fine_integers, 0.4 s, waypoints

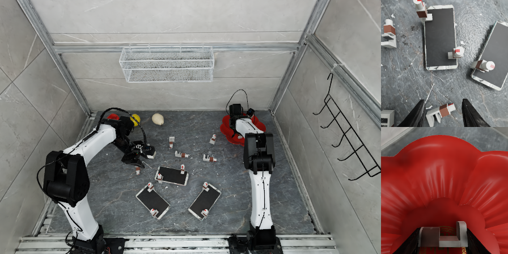R 580 -365 22, 45 -45 -77, -71 -71 0, 54. L 323 155 110, -12 -46 -88, -97 26 0, 43. Camera -122 -57 879, 65 0 -76, -1 -100 0
58038,-36479,2191,25240,-10468,9118,5369,32257,15465,11019,16501,-21560,4274,4349

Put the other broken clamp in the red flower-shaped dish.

58033,-36469,2191,25205,-10499,9132,1958,32284,15466,11013,16504,-21571,4288,4352
